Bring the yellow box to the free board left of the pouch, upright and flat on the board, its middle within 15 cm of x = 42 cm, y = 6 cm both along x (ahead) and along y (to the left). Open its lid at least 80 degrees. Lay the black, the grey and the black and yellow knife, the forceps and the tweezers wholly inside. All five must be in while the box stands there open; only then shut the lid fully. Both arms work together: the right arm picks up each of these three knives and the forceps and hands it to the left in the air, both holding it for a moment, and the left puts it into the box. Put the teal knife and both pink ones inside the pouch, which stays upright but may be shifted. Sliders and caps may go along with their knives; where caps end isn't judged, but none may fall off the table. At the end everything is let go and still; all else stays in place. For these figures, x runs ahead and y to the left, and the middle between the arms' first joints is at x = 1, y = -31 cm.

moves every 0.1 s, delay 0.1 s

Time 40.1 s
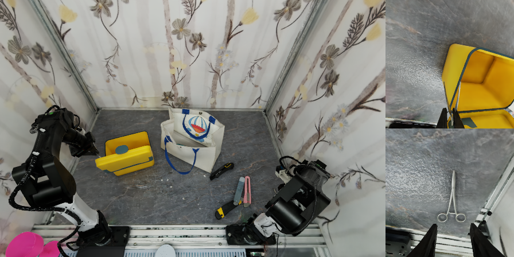C551 R610712317499600500597501524044 L398682357528595512584469545008

L535507526521554502493
L531517528522554504493
L526529528521554505493
L524541527519554505493
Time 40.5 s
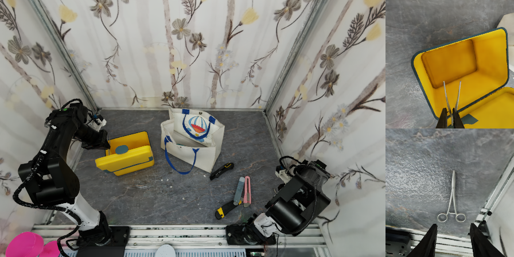C551 R610712317499600500597501524044 L409683362531594513595470492008

L523548526518555505493
L521550526519554505493
L521550525521554506493
L520550525523554506493
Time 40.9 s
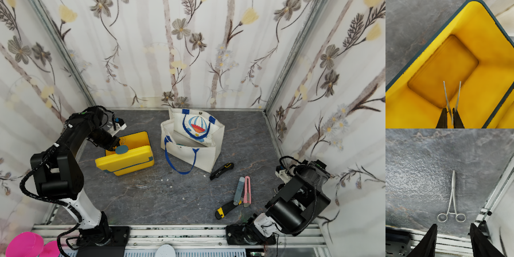C551 R610712317499600500597501524044 L417696367532594509579478442008

L517552521523551506493
L513554518522547506493
L508549507516534504493
L505542499510523503493
